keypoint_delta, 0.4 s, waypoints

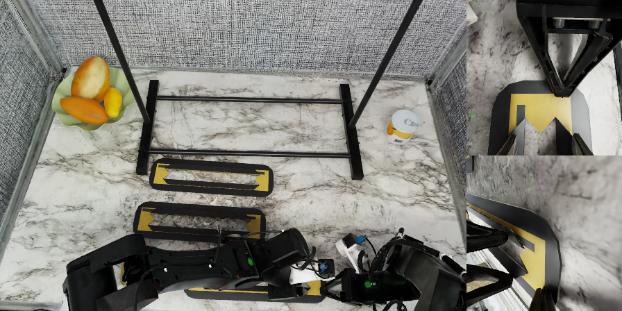R 210 880 159, -72 69 6, 69 72 -3, 0. L 154 870 178, 62 79 -2, -3 0 -100, 44. Camera 893, 0 87 50, 100 0 0

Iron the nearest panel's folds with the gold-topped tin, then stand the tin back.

R503505502511513498513511499 L493465494502503512484506520
